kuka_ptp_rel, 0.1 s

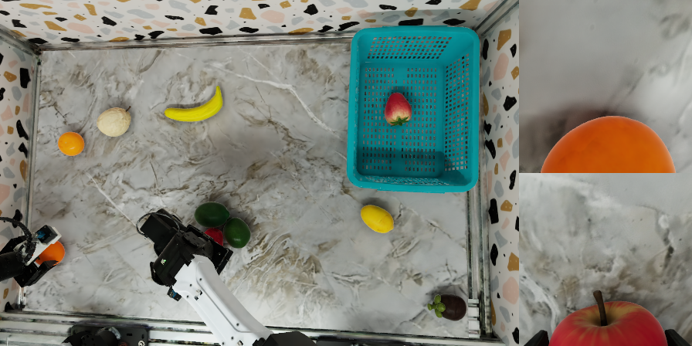R joints 53 128 102 -64 -9 -97, 235 53 34, -13 8 -99, 50 86 0, 75. L joints 44 96 54 -48 8 90, 211 477 25, 10 -11 -99, -71 -70 0, 60. Camera 361 -167 854, 7 12 -99, 1 -99 -12

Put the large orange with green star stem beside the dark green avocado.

R: PTP_REL {A1 -0.03, A2 -0.13, A3 0.31, A4 -0.42, A5 0.03, A6 -0.03}
R: GRIP(75.6)
L: PTP_REL {A1 -0.08, A2 -0.56, A3 -0.10, A4 -0.11, A5 -0.21, A6 -0.08}
L: GRIP(53.1)
